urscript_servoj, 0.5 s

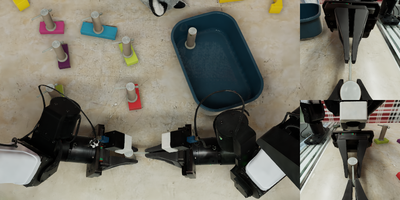R joints 37 111 17 74 -50 -17, 184 -1 59, 1 98 -21, 100 -1 1, 3. L joints -30 96 19 32 53 39, 183 44 37, -2 -90 -43, -100 2 0, 20. Camera -2 0 853, 36 0 -93, 0 -100 0
servoj([0.6506, 1.9314, 0.2905, 1.2843, -0.8812, -0.2975]) # right
rq_move(246) # right
servoj([-0.5172, 1.6684, 0.3258, 0.5576, 0.9181, 0.6763]) # left
rq_move(200) # left

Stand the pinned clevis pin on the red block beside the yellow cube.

servoj([0.7314, 1.9661, 0.3426, 1.3067, -0.7881, -0.2448]) # right
rq_move(255) # right
rq_move(255) # left
